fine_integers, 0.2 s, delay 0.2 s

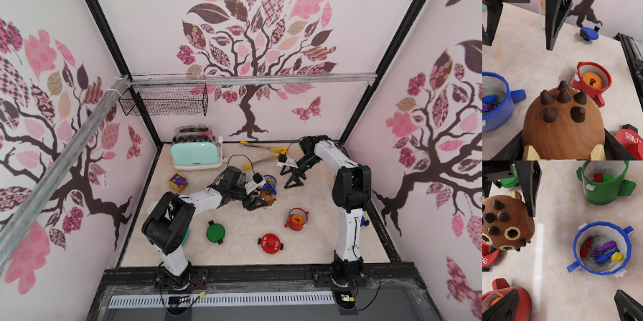R 373 -138 130, -20 66 -72, 96 0 -28, 94. L 283 -23 122, 4 -89 -46, -96 -16 23, 64. Camera -139 68 879, 65 0 -76, -2 -100 -1
37349,-13795,13031,-17987,-16120,-4063,9364,28291,-2343,12228,17384,-12697,8220,6411

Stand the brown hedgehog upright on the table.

31910,-11165,16371,-14643,-16053,-6274,9439,29754,-2860,12586,17504,-12696,8953,2322
